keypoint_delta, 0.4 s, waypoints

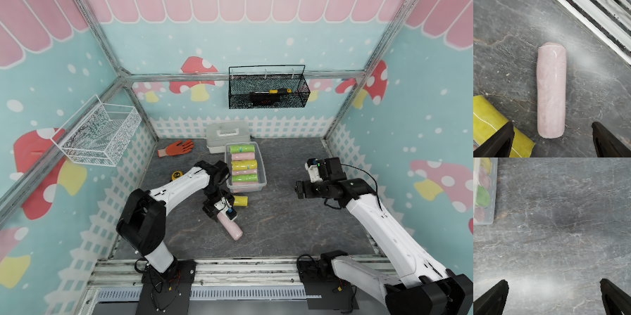R 299 626 334, -6 87 48, 99 0 11, 94. L -57 700 254, 28 90 -33, -75 -1 -66, 78. Camera 797, 0 78 62, 100 0 0

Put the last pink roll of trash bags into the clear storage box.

R500500500495500499504500500 L524570476496502500504501505
